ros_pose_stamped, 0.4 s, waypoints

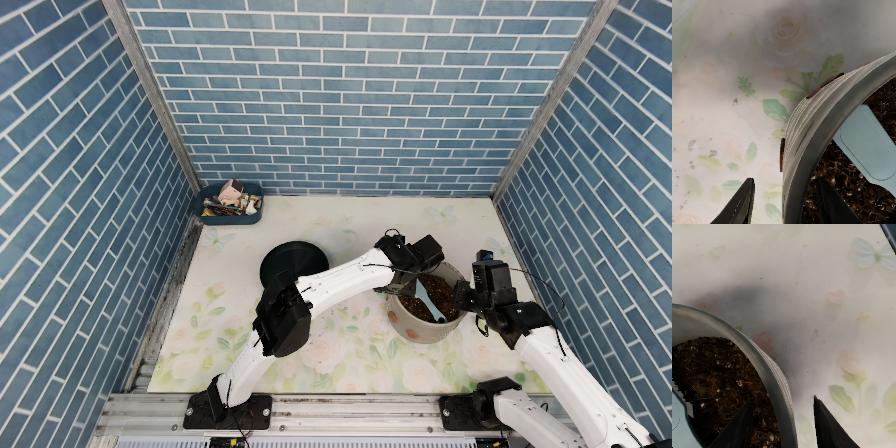R 258 -288 153, 65 -7 -76, -18 -98 -6, 45. L 278 -98 144, 34 -9 -94, -18 -98 3, 46. Camera -130 62 889, 64 -1 -77, 0 -100 2
right_pose: {position: {x: 0.2577, y: -0.2875, z: 0.1531}, orientation: {x: 0.933, y: -0.094, z: 0.348, w: 0.003}}
right_gripper: {position: 0.0446}
left_pose: {position: {x: 0.2785, y: -0.0977, z: 0.1443}, orientation: {x: 0.980, y: -0.088, z: 0.176, w: 0.031}}
left_gripper: {position: 0.0460}

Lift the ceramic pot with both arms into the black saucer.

right_pose: {position: {x: 0.2595, y: -0.2876, z: 0.1551}, orientation: {x: 0.931, y: -0.096, z: 0.352, w: 0.002}}
right_gripper: {position: 0.0460}
left_pose: {position: {x: 0.2786, y: -0.0996, z: 0.1493}, orientation: {x: 0.980, y: -0.083, z: 0.177, w: 0.036}}
left_gripper: {position: 0.0456}
